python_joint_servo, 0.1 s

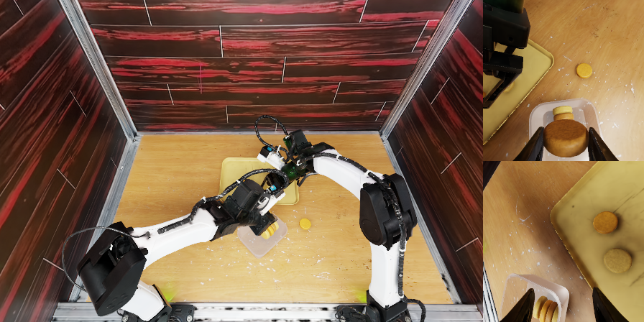R joints 24 118 94 -43 -36 -14, 381 -16 122, 1 66 -75, 72 -52 -45, 57. L joints -49 87 54 -12 6 5, 263 -17 142, 39 -60 -70, -83 -56 2, 41. Camera -116 57 885, 62 1 -78, 1 -100 -1
right.servo_j([0.420, 2.061, 1.635, -0.757, -0.637, -0.237])
right.gripper.move(0.057)
left.servo_j([-0.848, 1.515, 0.948, -0.207, 0.098, 0.084])
left.gripper.move(0.041)

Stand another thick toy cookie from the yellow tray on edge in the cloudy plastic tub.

right.servo_j([0.482, 2.270, 1.848, -0.706, -0.439, -0.476])
right.gripper.move(0.058)
left.servo_j([-0.888, 1.678, 1.180, -0.659, 0.007, 0.003])
left.gripper.move(0.034)
